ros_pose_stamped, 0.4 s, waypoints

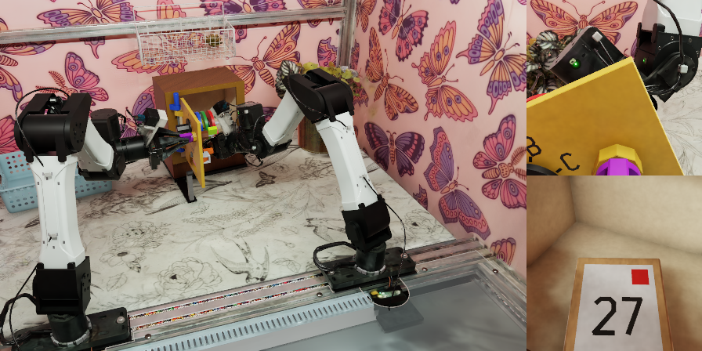R 526 -79 108, 81 50 -30, 52 -85 -1, 48. L 361 25 208, 7 -100 1, -90 -7 -43, 8. Camera -685 148 715, 82 -26 -51, -30 -95 0
right_pose: {position: {x: 0.5260, y: -0.0791, z: 0.1079}, orientation: {x: -0.778, y: -0.214, z: -0.567, w: 0.164}}
right_gripper: {position: 0.0475}
left_pose: {position: {x: 0.3609, y: 0.0247, z: 0.2077}, orientation: {x: 0.398, y: -0.580, z: 0.614, w: 0.358}}
left_gripper: {position: 0.0082}

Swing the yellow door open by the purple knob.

right_pose: {position: {x: 0.5367, y: -0.0731, z: 0.1085}, orientation: {x: -0.778, y: -0.214, z: -0.567, w: 0.166}}
right_gripper: {position: 0.0042}
left_pose: {position: {x: 0.3618, y: 0.0246, z: 0.2038}, orientation: {x: 0.409, y: -0.575, z: 0.606, w: 0.367}}
left_gripper: {position: 0.0000}
